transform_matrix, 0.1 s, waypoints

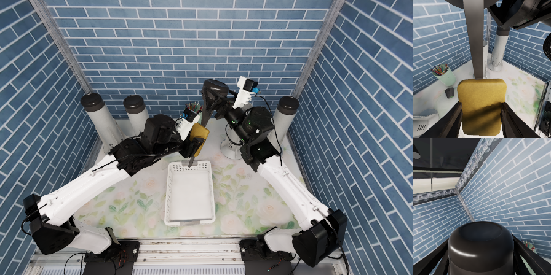R 375 -97 510, 78 54 31, 62 -64 -44, 86. L 302 -32 367, 63 -65 -43, -72 -69 -1, 59. Camera -128 -57 881, 64 -2 -77, -1 -100 1
right matrix: 0.037 0.623 0.781 0.375 -0.542 -0.645 0.539 -0.097 0.840 -0.443 0.314 0.510; gripper: 0.086
left matrix: 0.291 -0.722 0.628 0.302 -0.314 -0.692 -0.649 -0.032 0.904 -0.009 -0.428 0.367; gripper: 0.059

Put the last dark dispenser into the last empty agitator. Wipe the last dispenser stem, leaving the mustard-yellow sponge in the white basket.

right matrix: 0.008 0.624 0.781 0.375 -0.559 -0.645 0.521 -0.104 0.829 -0.441 0.344 0.521; gripper: 0.044
left matrix: 0.357 -0.723 0.591 0.292 -0.385 -0.690 -0.613 -0.022 0.851 -0.008 -0.525 0.307; gripper: 0.019
